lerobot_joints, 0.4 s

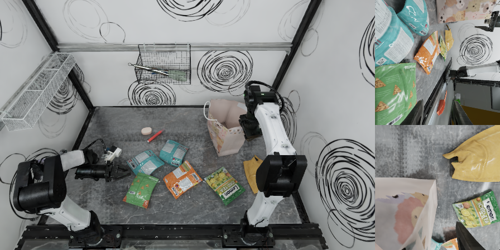R joints -2 102 106 -84 6 79, 357 -328 224, 16 -11 -98, -98 -16 -14, 47. L joints 13 95 44 -62 71 32, 226 196 127, 10 -95 -28, -12 -29 95, 37. Camera -128 -61 879, 64 0 -77, -1 -100 0
{"right_j1.pos": -1.6, "right_j2.pos": 102.2, "right_j3.pos": 105.5, "right_j4.pos": -83.9, "right_j5.pos": 6.4, "right_j6.pos": 79.1, "right_grip.pos": 51, "left_j1.pos": 12.5, "left_j2.pos": 94.7, "left_j3.pos": 43.9, "left_j4.pos": -61.9, "left_j5.pos": 71.4, "left_j6.pos": 32.4, "left_grip.pos": 40}

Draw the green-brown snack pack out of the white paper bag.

{"right_j1.pos": -0.3, "right_j2.pos": 108.6, "right_j3.pos": 116.1, "right_j4.pos": -81.8, "right_j5.pos": 3.3, "right_j6.pos": 78.3, "right_grip.pos": 58, "left_j1.pos": 12.9, "left_j2.pos": 94.3, "left_j3.pos": 44.7, "left_j4.pos": -65.0, "left_j5.pos": 71.3, "left_j6.pos": 33.1, "left_grip.pos": 41}
